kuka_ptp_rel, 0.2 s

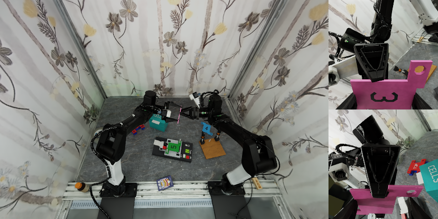R joints 14 90 62 14 -72 31, 340 -59 299, 6 100 -8, 70 -10 -71, 71. L joints -25 107 79 14 77 58, 336 -37 295, -23 -97 -7, -68 21 -70, 76. Camera -130 52 908, 63 -1 -78, -2 -100 0

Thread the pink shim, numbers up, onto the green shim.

R: PTP_REL {A1 -0.49, A2 -0.18, A3 0.04, A4 -0.71, A5 -0.43, A6 -0.47}
R: GRIP(71.5)
L: PTP_REL {A1 0.03, A2 -0.12, A3 -0.05, A4 -0.11, A5 0.00, A6 0.00}
L: GRIP(72.0)
